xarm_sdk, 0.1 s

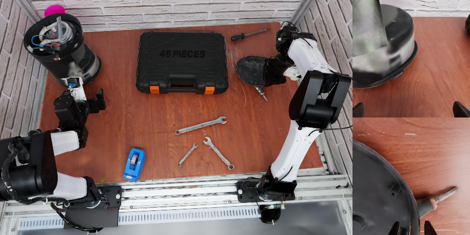R 422 -376 58, -1 1 -100, -100 6 1, 25. L 386 339 82, 91 0 -42, 1 -100 2, 94. Camera -21 19 856, 35 -2 -94, -4 -100 1
right.set_servo_cartesian([421.6, -376.4, 57.6, 179.6, 0.3, -93.3])
right.set_gripper_position(227)
left.set_servo_cartesian([385.5, 339.0, 81.9, 177.2, -64.8, 3.2])
left.set_gripper_position(850)

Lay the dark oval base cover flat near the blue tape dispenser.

right.set_servo_cartesian([421.7, -375.6, 48.4, 179.5, 0.8, -93.8])
right.set_gripper_position(229)
